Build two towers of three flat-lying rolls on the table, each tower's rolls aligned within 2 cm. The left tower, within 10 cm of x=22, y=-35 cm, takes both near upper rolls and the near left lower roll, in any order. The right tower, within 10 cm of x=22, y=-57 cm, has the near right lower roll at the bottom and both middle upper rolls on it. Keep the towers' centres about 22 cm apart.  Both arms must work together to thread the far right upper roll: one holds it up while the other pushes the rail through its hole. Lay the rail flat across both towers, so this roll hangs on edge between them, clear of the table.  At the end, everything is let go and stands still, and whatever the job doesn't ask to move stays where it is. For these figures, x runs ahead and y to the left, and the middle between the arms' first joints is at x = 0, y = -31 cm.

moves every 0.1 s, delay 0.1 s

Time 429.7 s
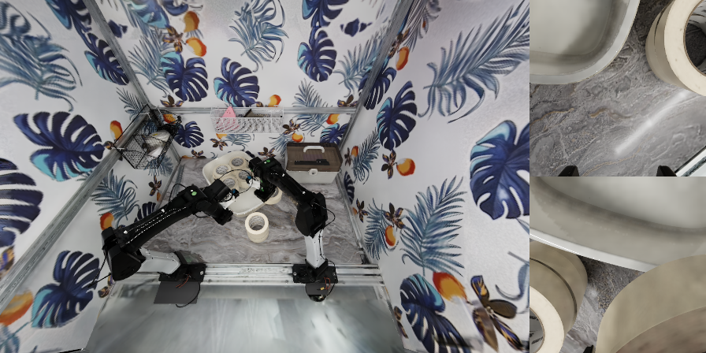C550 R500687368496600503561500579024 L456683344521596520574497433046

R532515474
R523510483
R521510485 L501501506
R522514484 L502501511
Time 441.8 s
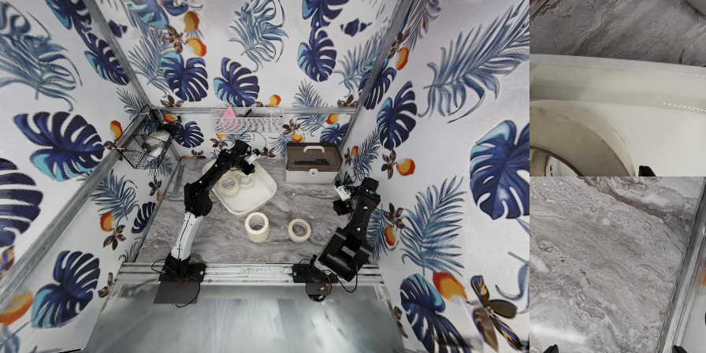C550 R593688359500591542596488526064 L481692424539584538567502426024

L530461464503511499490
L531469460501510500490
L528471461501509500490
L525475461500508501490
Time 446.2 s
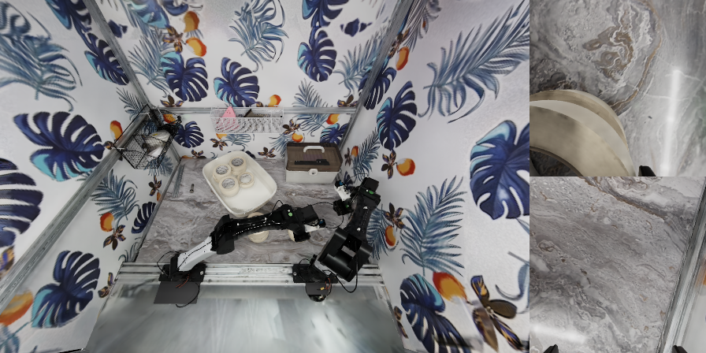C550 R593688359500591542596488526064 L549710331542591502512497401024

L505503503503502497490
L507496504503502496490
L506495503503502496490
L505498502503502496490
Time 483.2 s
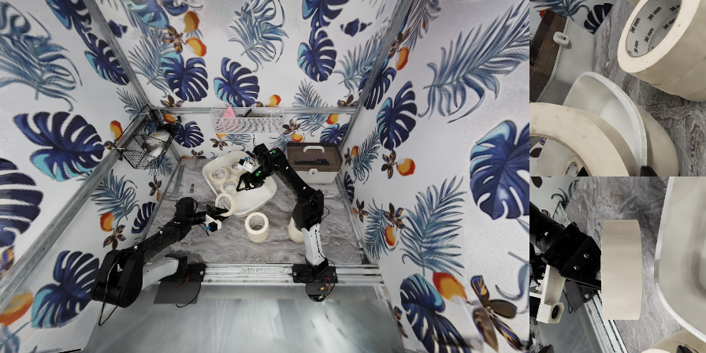C550 R471667368428565475544570556068 L454692352590530532494580440026

R481519492503500499494
R486510498505501500494
R490507501506502500500
R493506501505503500500
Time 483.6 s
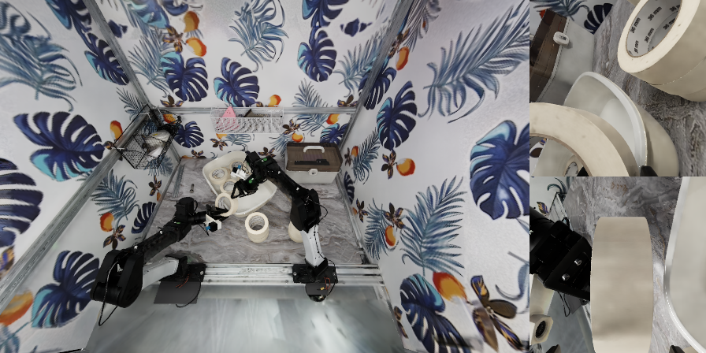C550 R464675364429565472543571556061 L454692352590530532494580440026

R495505501505503499495
R496503500504502499495
R497502500504502499500
R498504500504502499500
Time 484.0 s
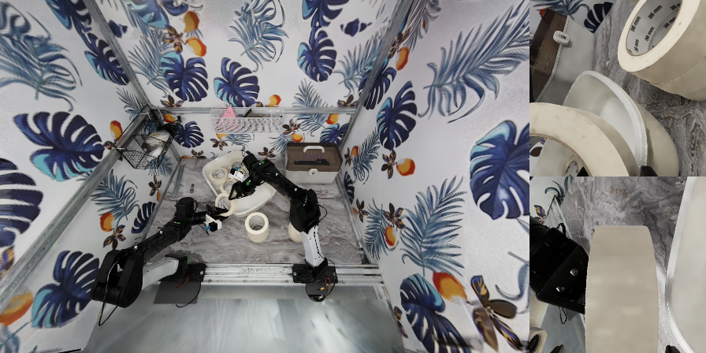C550 R461677364429565474543570557057 L454692352590531532494580440026

R498506499503502498500
R500504499503502498500
R501501500503502499500
R503501501503502499500
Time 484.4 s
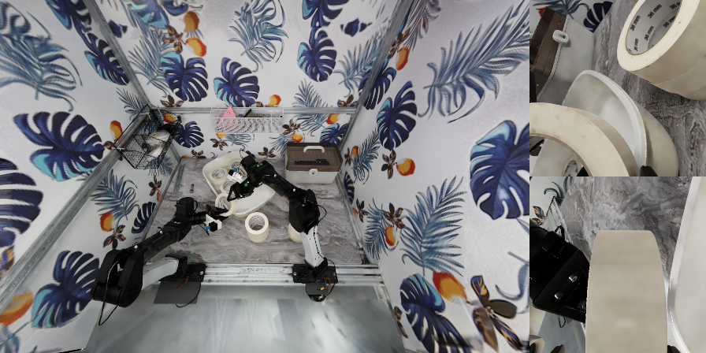C550 R459678363429565474543570557057 L454693352589531532494580440026

R505500501503502498500
R505498501503502498500
R505498501503502498460
R504498500503501499460
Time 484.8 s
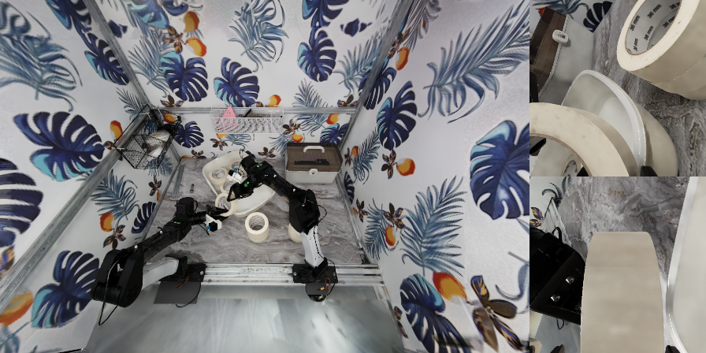C550 R459679363429566475544569557047 L454693352589531532494580440026

R503499500502501499463
R501499500501500500465
R501499500500500500465
R501499500500500500465
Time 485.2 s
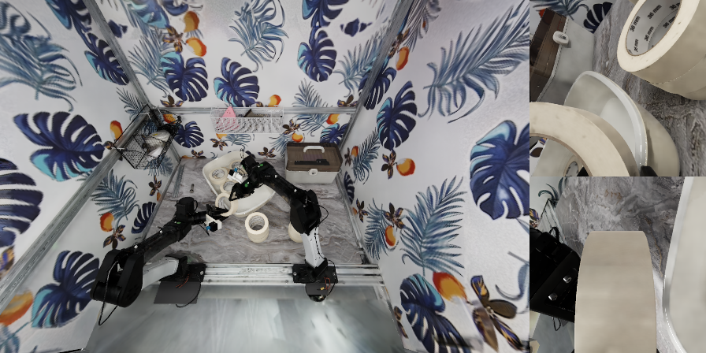C550 R460679363429567477545568558036 L454692352590531532494580440026

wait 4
L499501499499499500530
L499501499499499500530
L499501499499499500525
R500498500
R499497500
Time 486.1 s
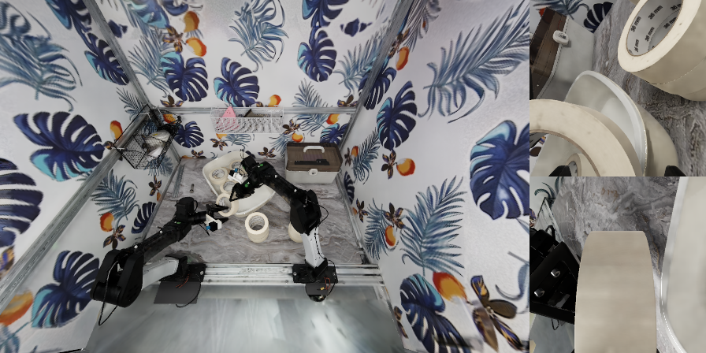C550 R460679363430568477546567558036 L454692352590531532494579440055

R499497500
R499498500 L493498495
R499498500 L487495492
R498498500 L477489486497498500500
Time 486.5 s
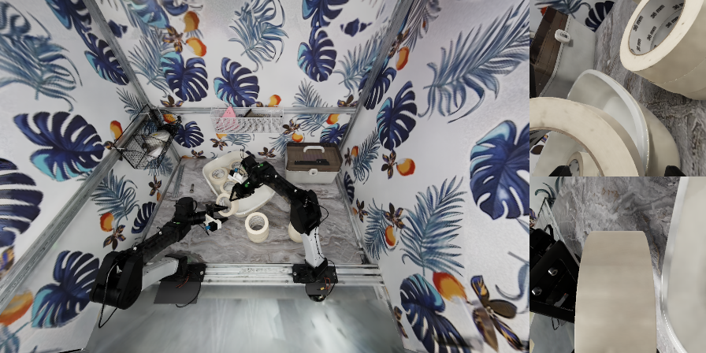C550 R460679363430568477546567558036 L453691352589531534495580440055

R498498499 L473484480495497499500
R498499499 L478486489490493497500
R499498500 L487493498486490496500
R499499500 L495503513481487494500
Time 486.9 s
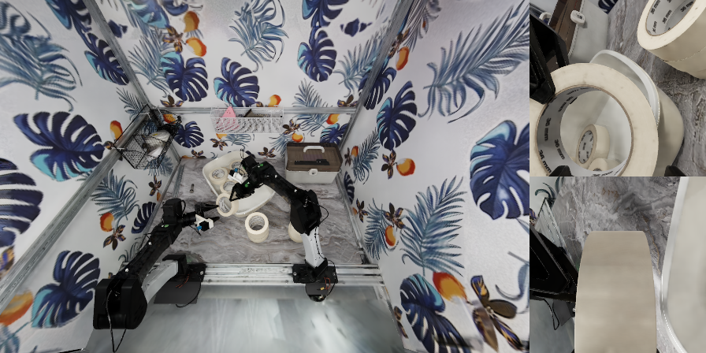C550 R460679363430568477546567558036 L444686351585531543502579439055

L496506526480483494500
R499492500501502499490 L496504537482480495500
R500486500503504498490 L496500542484478496500
R508475498506510495490 L495497545487476496500
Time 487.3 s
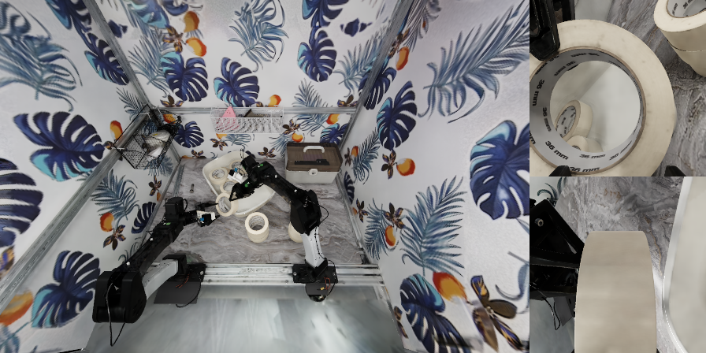C550 R460679363430567477546567558036 L443690357579537549516564425055

R514463493509515493490 L493497547487475496500
R523462483510517492490 L492499546488475496500
R529469474509516492490 L491502543487476497500
R530486480507516491490 L494500535490480497500
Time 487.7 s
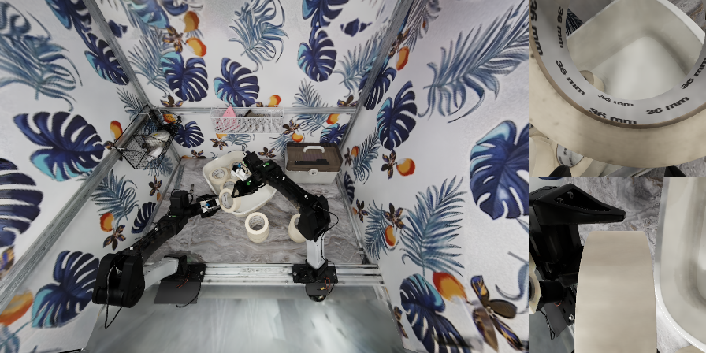C550 R466668361431572493556559559036 L442690369569543559535551422055

R534500491507519488490 L495497533492482497500
R536507497508521487490 L495497533492482497500
R534507497508520487490 L496498531492484498500
R536500496510520488490 L496498532492484498495
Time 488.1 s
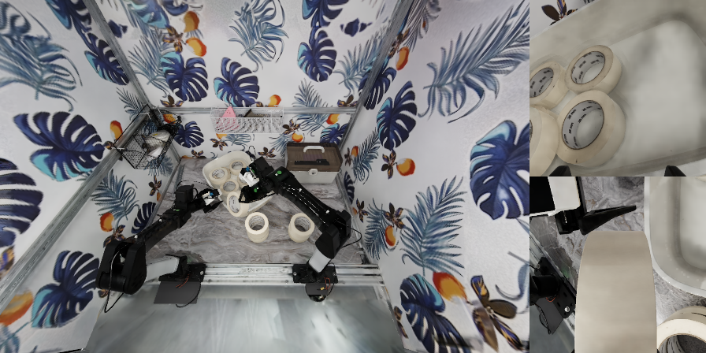C550 R478664351438578508568549554036 L440691379557549566552541425055

R538496496511521489490 L496500531491483498495
R538499496510520489490 L497502528491484498500
R540500495510521488490 L497505527489484498500
R541500495510522487490 L496505528489484497500
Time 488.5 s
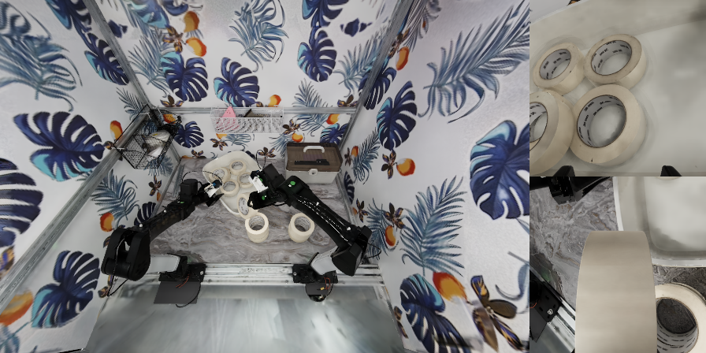C550 R488659346444579524578540549036 L439691388548554569564533430051

R540501496509521487490 L496505527489484498500
R543500496509522487490 L496506527489484498500
R545499497510524486490 L497506526488484498500
R543500497510523486490 L497507525489485498500
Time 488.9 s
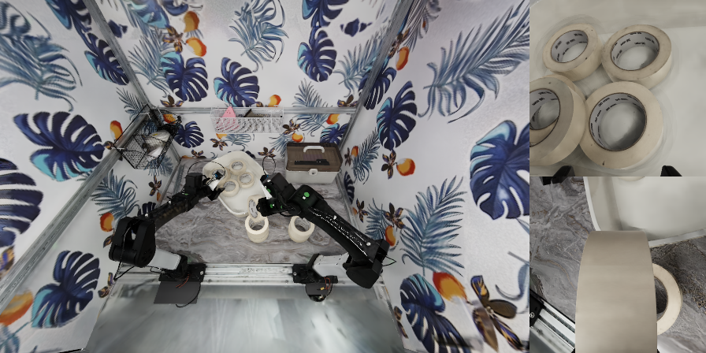C550 R498657340452580536585532542036 L438692395540559570574525437051

R546502497511525486490 L497508527488483498500
R550504497513527485490 L496510529486481498500
R542505502511524486490 L497509523488485498500
R534517507513526486490 L496510524487484498500
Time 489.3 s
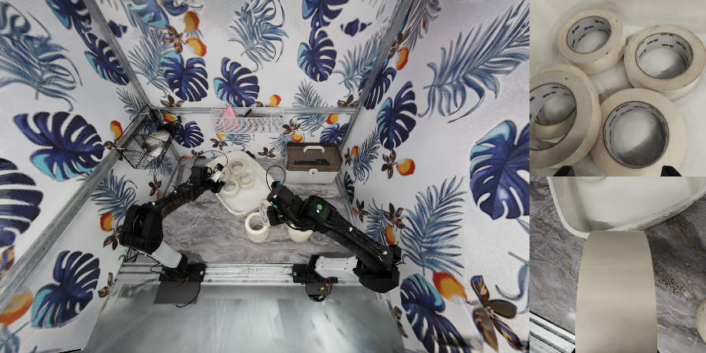C550 R508656333465581547592521532036 L437692405530565569584517448051

R527530512515528485490 L496512525486482498500
R520528513514524486490 L498511521489486499500
R516525516515522489490 L498512518488486499500
R512519520516521493490 L497513514487487499500
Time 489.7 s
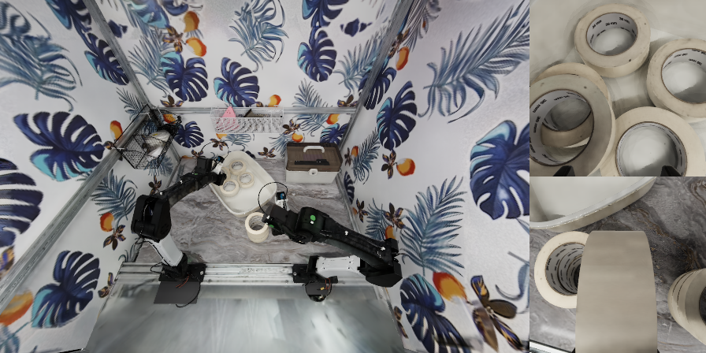C550 R514666331482581555598509519036 L437693413523571566591509460051

R509522518516519492490 L498511519488487499500
R506513517515515494490 L498512513491490500500
R504508517514512496490 L498514509490490500500
R504505517513510497490 L498514509490491501500
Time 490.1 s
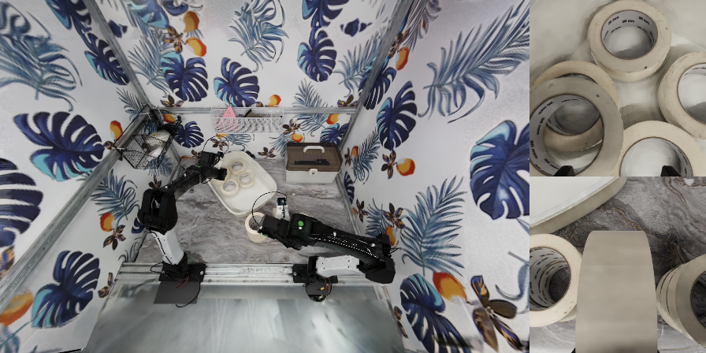C550 R516674331493580560600503508036 L436693419517576563595503470051

R505506515513508496490 L499511512491491501500
R504504514512507496490 L499511510492492501500
R504503514512506496490 L499512506492493501500
R505499514512506496490 L500513504493495501500
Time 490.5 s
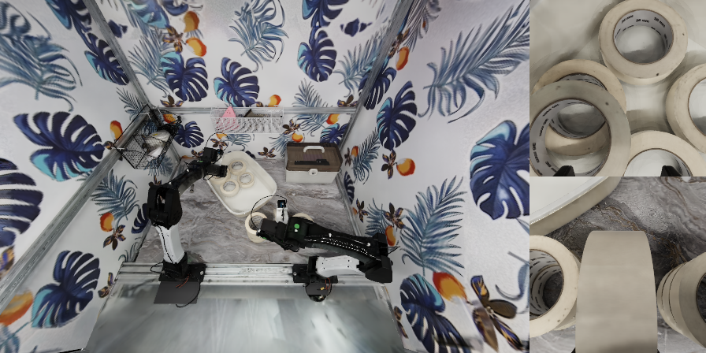C550 R516679332495579562600503504036 L435694423513580559598500479051

R505500514511506496490 L500512505494495501495
R506499513511506496490 L500512506494495501495
R506501513511505496490 L500511508494495501500
R507498513511505495490 L500511505495497502500
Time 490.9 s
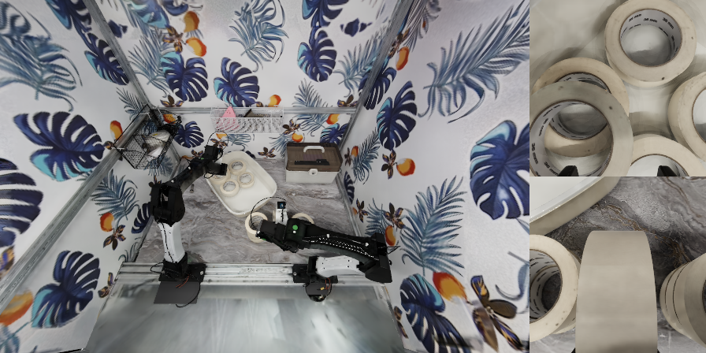C550 R515681332495578562600503503036 L435694425511582556599498484046

R506495513511505495490 L500512502496498502500
R506492513511505496490 L500512499496499503500
R506492513511505495490 L500511500497500502500
R507493513511505495490 L501510501497500502500
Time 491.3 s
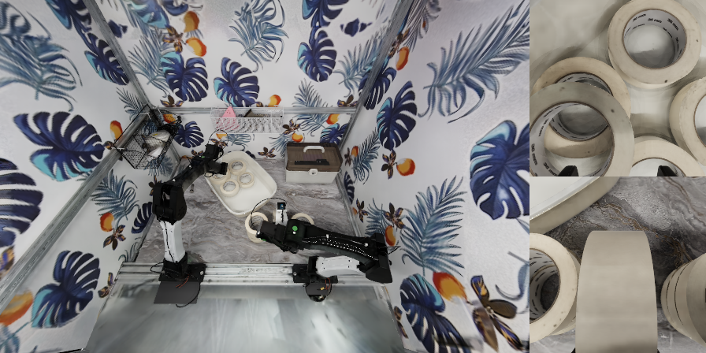C550 R515682332495578562600504503036 L435695425509583555599498487046

R507493513511505495490 L501509502498500502500
R507493512510504495490 L501508501
R506494510508503495490 L501506500
R505495508507503496490
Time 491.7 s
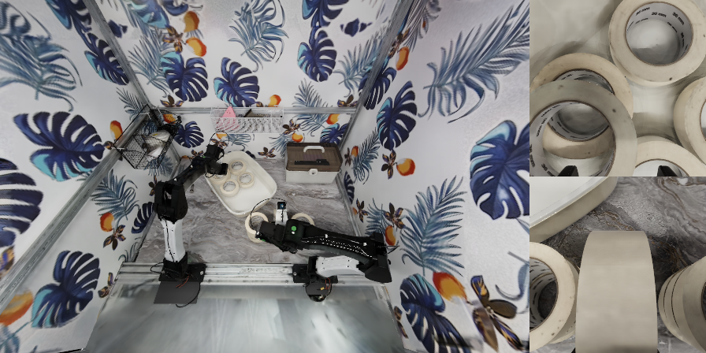C550 R516682334497576565600502501036 L435697426508584553599499487046

R505496506505502497490
R504496504504501498490
R503497502
R503499501
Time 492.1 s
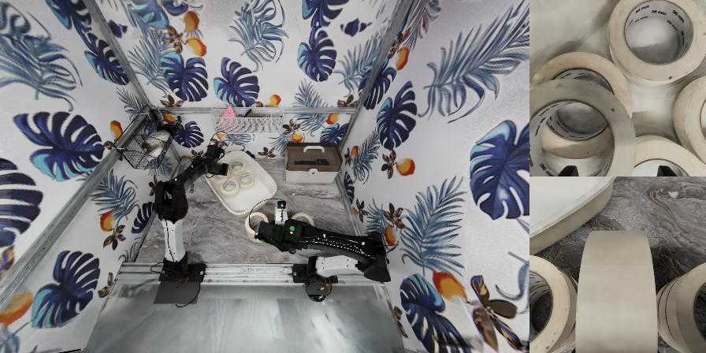C550 R517681335500572569600500499036 L435697425508584553599499487046

hold
hold
hold
hold
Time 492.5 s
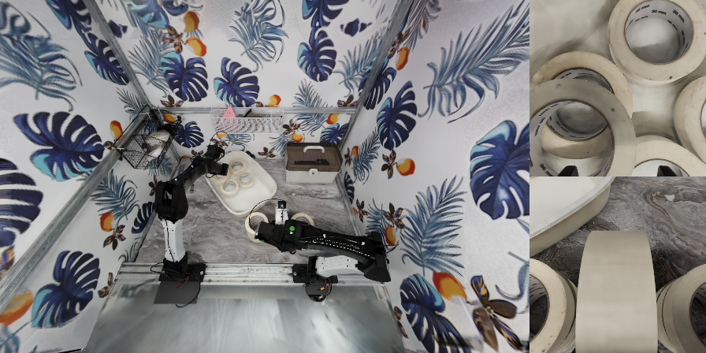C550 R517681336501572570600499499036 L435697425508584553599499487046

hold
hold
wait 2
L502512506
L503522510
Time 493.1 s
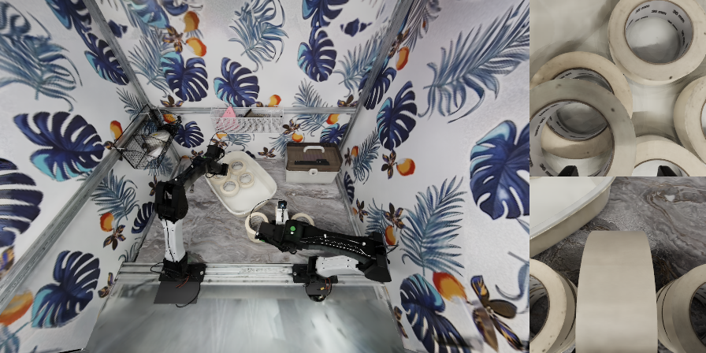C550 R517680336501572570600500499036 L435698426508584553599499487046

L504527512
L503526511
L502520509
L502515508
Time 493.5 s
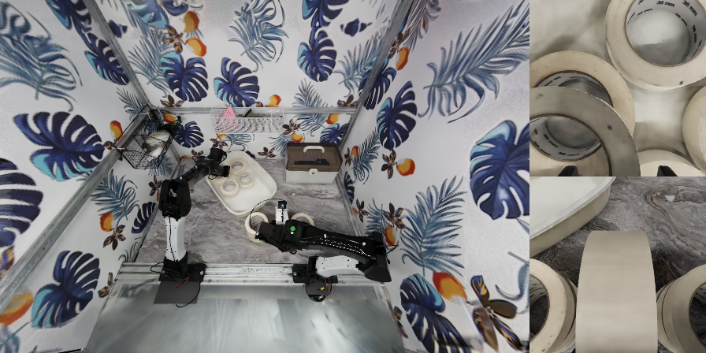C550 R517680336501572570600499499036 L436706429508585552599499487046

L501513506
L501513503
L500513501
L500513501
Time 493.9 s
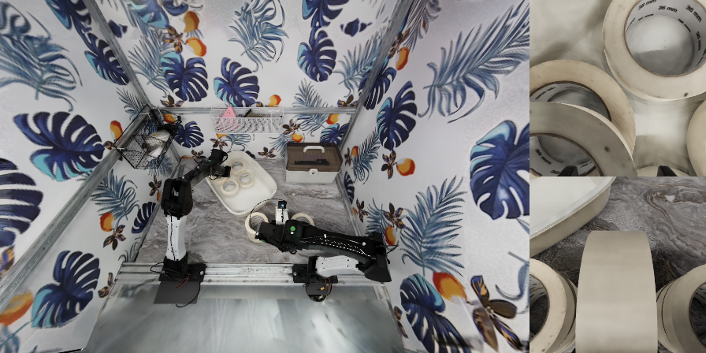C550 R517680336501572570600499500036 L436708431508584554599499487046

L500515500
L500517500
L499516499
L499513498
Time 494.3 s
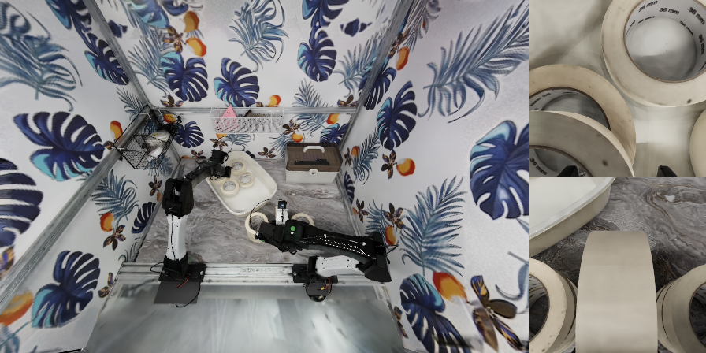C550 R517680336501572570600499500036 L437710432508584554599499487046

L499509497
L499508496
L499508496
L499508496
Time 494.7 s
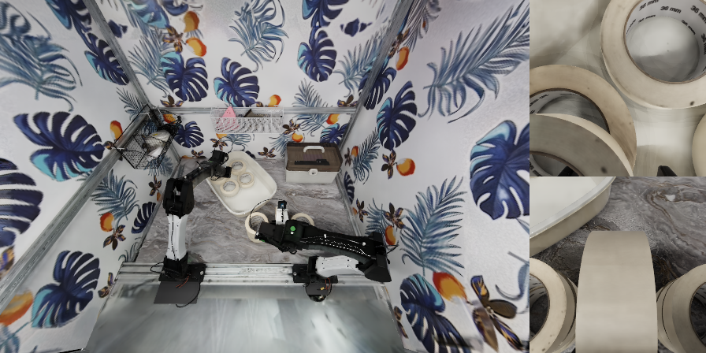C550 R517680336501572570600499500036 L437711433508584554599499487046

L499506496
L499504498
L499502499
hold
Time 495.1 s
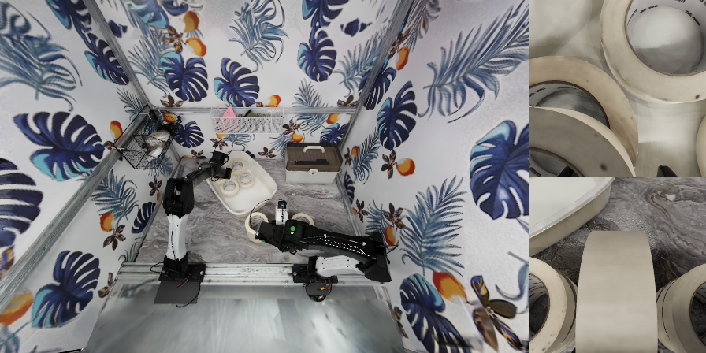C550 R517681336501572570600499500036 L436713432508584553599499487046

hold
hold
L500500499500501500460
L500500499500501500460
L501499500500501500474
